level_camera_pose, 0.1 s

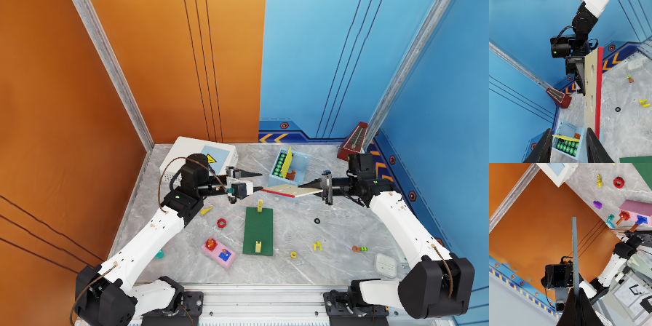R 184 607 404, -96 25 14, 7 68 -73, 5. L 37 540 381, 98 10 18, 6 69 -72, 36. Camera 900, 0 77 64, 100 0 0
R546652351404525514507568427005 L509635345598510518506569428036

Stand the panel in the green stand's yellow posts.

R545650350403521510507569428000
